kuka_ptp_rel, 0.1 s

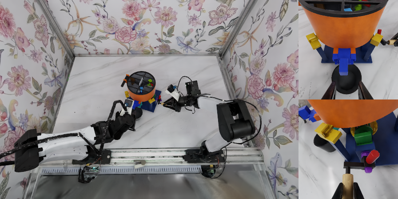R joints 13 90 40 -8 -53 -31, 278 -101 86, 13 85 -52, 89 -32 -31, 14. L joints -67 57 28 -10 -39 -27, 205 88 143, 81 -31 -50, -36 -93 0, 31. Camera -159 4 903, 50 -1 -87, -1 -100 0

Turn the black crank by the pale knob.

R: PTP_REL {A1 -0.17, A2 0.26, A3 0.51, A4 -0.47, A5 0.01, A6 -0.19}
R: GRIP(0.0)
L: GRIP(30.3)
